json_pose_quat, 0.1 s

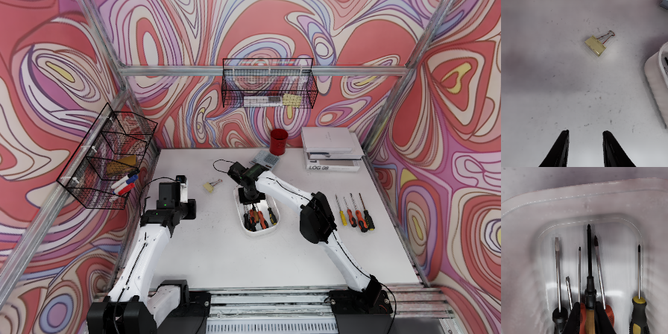R 377 58 61, 21 -1 -98, 14 -99 4, 13. L 296 296 164, 63 -1 -78, -1 -100 1, 30. Camera -129 68 898, 64 -1 -77, -1 -100 0
{"right": {"position": [0.377, 0.058, 0.061], "rotation": [0.013, 0.992, 0.071, 0.107], "gripper": 0.013}, "left": {"position": [0.296, 0.296, 0.164], "rotation": [0.006, 0.943, -0.004, 0.334], "gripper": 0.030}}

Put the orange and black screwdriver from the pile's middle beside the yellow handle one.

{"right": {"position": [0.382, 0.067, 0.049], "rotation": [-0.006, 0.990, 0.065, 0.125], "gripper": 0.012}, "left": {"position": [0.296, 0.296, 0.165], "rotation": [0.006, 0.942, -0.005, 0.335]}}
